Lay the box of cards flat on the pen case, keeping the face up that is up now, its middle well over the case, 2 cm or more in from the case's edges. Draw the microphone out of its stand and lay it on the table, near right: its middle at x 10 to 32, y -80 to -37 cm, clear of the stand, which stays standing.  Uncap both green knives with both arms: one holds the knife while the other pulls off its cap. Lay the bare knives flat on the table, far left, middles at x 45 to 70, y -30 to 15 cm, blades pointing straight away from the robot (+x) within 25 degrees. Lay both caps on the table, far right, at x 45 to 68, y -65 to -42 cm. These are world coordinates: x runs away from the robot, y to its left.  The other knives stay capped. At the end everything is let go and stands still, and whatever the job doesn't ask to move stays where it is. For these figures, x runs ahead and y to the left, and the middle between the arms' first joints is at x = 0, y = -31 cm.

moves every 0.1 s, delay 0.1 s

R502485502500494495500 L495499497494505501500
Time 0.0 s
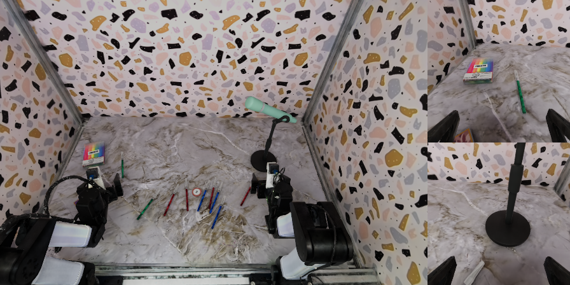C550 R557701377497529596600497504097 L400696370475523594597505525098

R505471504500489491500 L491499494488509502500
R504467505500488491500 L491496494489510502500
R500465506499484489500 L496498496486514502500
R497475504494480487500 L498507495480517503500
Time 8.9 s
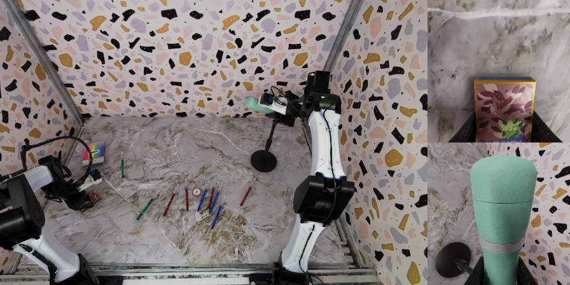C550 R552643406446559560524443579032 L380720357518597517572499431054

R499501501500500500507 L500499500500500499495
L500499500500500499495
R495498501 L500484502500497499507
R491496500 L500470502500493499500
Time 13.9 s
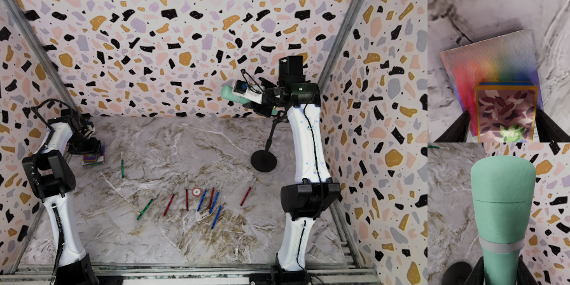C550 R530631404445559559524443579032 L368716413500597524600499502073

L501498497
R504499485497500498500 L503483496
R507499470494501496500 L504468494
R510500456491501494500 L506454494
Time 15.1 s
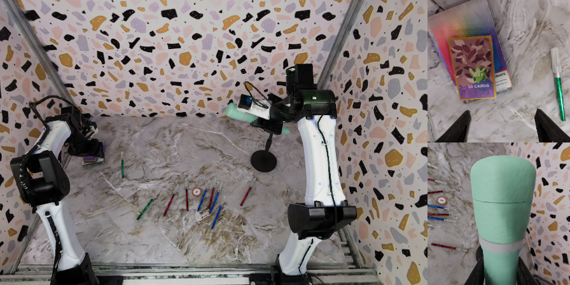C550 R535633379453573549523456587032 L380705399502598520600499495069

R511519471492501493500 L523492485506506500500
R511522473493501494500 L523488489508507500495
R510526475492501494500 L525489487508507499500
R511536471490501493500 L531492477506507499500
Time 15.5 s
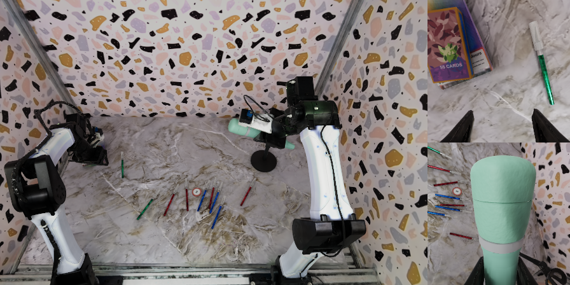C550 R537641369457580542522464590032 L387705390503598521599500488063

R509524480494501494500 L525491485505506499500
R509524482495501494500 L526491486506506498495
R509527483495501494500 L526493485506506498495
R509535478493501493500 L531496474504507498500
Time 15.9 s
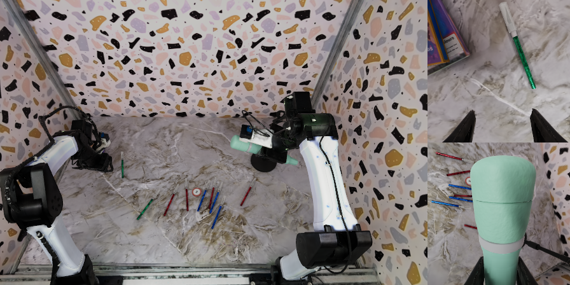C550 R539648363461584537522469593032 L394705384504597523598500483060

R507526484495500494500 L526493483504506498500
R508525485496500494500 L526492485505506498500
R508528485496500495500 L526494483505505498500
R509536479493501494500 L532497473504506498500
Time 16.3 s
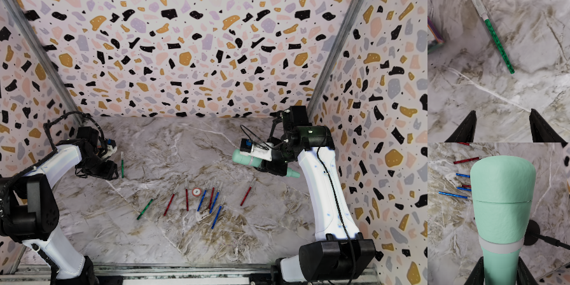C550 R541660356466589531523475594032 L403704375506597524597500475059

R507526484495500495500 L526495481503505498500
R507525485495500495500 L525494483504504498495
R507528484495500495500 L526496481504504497495
R508536478493501494500 L531499471502505497494
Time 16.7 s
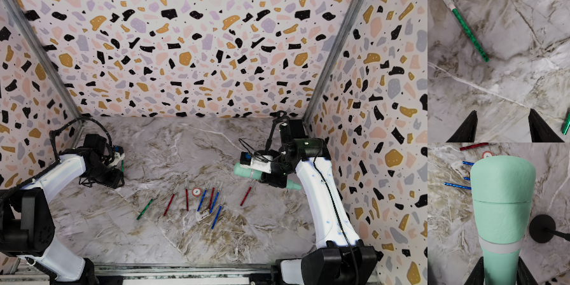C550 R543669351470592526523480595032 L412704367508596526595501468055

R507527482494500495500 L524497480502503498500
R507526483494501495500 L524496482503503498495
R507528483494501494500 L525498479502503498500
R508536477492501494500 L530500471502504498500
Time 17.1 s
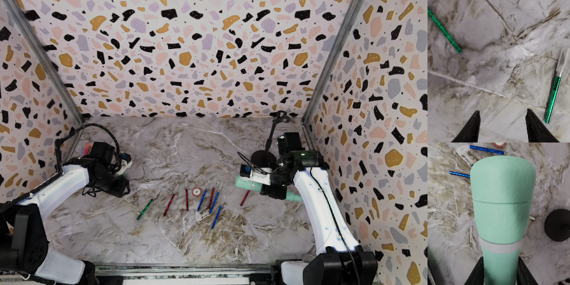C550 R545679345474594521523485596032 L420704358511596526592500461049

R506527482493501495500 L522498479502502498500
R506526482493501495500 L521498480502501498495
R507529481493501495500 L523499479502502499495
R508537475491501494500 L528500472502503499500
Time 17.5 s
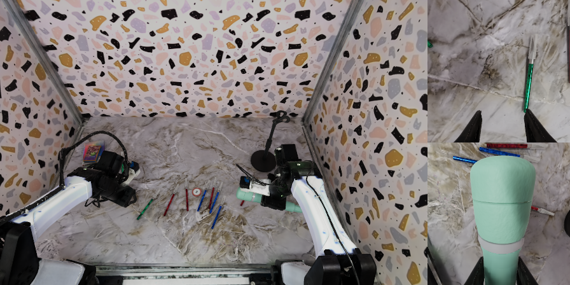C550 R547688340477596517524489597032 L428704350513595527589500455045

R506527480492501495500 L522499479
R506527483493501495500 L509498491
R506530483492501494500 L500499500500496499500
R507538478490502494500 L498501501500496500500
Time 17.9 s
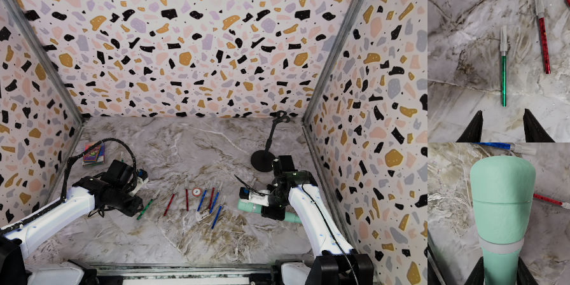C550 R548697335481597511525494597032 L435703344516595527587500451045

R506527482492501495500 L498501501
R505525488495501496500 L498501501
R503524492497500497500
R503526491497500498500
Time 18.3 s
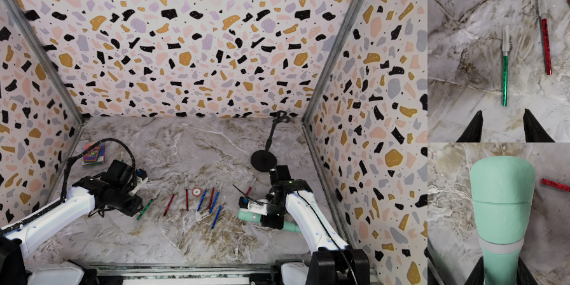C550 R549706331484598506526498597032 L434703345515595528588500453045

R502518493497500498500
R502515496497500498500
R502514497497500498500
R502516494496499498500
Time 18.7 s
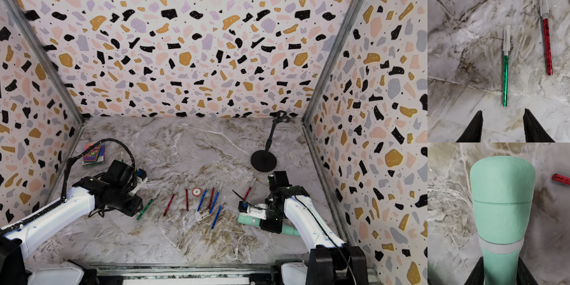C550 R549712331484598508526497596032 L434703345515595528588500453045

R502515492495499498500
R502513493496499499500
R502513493495499499500
R502513492495499499500
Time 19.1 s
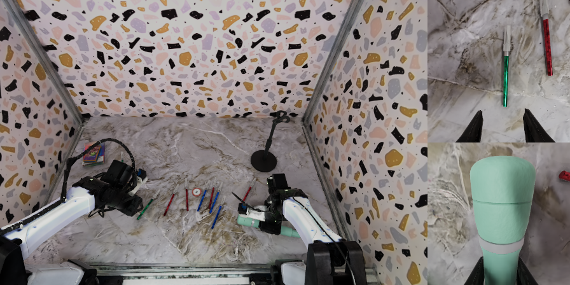C550 R549716331484598508526496596032 L434703345515595528589500453045

R501513492495499499500
R501509492495499499500
R501507492495499499500
R502506492495499499500
